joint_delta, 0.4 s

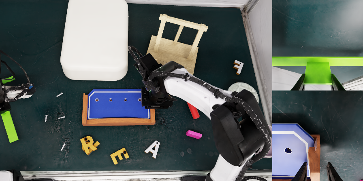R joints 33 108 71 -53 -2 33, 279 -121 35, -1 2 -100, -1 -100 -2, 35. L joints 9 92 59 -56 -15 76, 263 394 78, -1 26 -96, -92 -39 -10, 43. Camera -5 5 860, 38 -7 -92, -3 -100 7

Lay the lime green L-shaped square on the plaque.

R489423513412499513532 L367479554399539280457
